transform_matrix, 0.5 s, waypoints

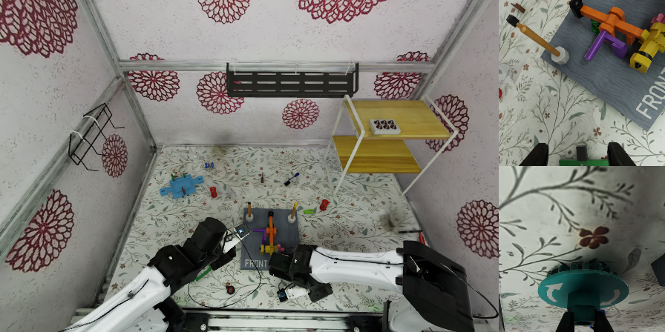R 121 -128 43, 14 -37 -92, 93 35 0, 18. L 210 154 139, 56 -34 -75, -78 -52 -35, 44. Camera -74 76 833, 65 2 -76, 2 -100 -1
right matrix: -0.326 0.935 0.139 0.121 0.859 0.355 -0.369 -0.128 -0.395 -0.001 -0.919 0.043; gripper: 0.018
left matrix: 0.275 -0.780 0.562 0.210 -0.784 -0.520 -0.339 0.154 0.557 -0.347 -0.755 0.139; gripper: 0.044

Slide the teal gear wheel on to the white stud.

right matrix: -0.297 0.953 0.056 0.124 0.928 0.302 -0.220 -0.122 -0.226 -0.014 -0.974 0.080; gripper: 0.000
left matrix: 0.273 -0.781 0.562 0.210 -0.785 -0.518 -0.339 0.154 0.556 -0.349 -0.754 0.139; gripper: 0.043
